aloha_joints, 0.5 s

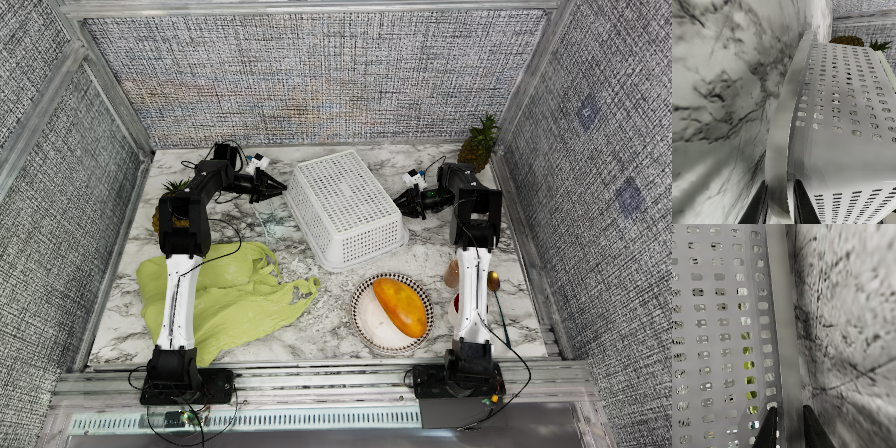R joints -7 157 124 -72 -70 -17, 483 -205 24, 3 94 -35, 0 -35 -94, 18. L joints -3 160 133 -46 68 -18, 547 121 40, 7 -93 -36, 0 -36 93, 17. Camera -183 -37 961, 55 0 -84, -2 -100 -1
[-0.046, 2.788, 2.325, -0.795, 1.179, -0.306, 0.18, -0.128, 2.738, 2.160, -1.257, -1.217, -0.290, 0.19]

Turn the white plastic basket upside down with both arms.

[-0.061, 2.802, 2.320, -0.898, 1.191, -0.211, 0.11, -0.127, 2.733, 2.177, -1.246, -1.210, -0.242, 0.03]
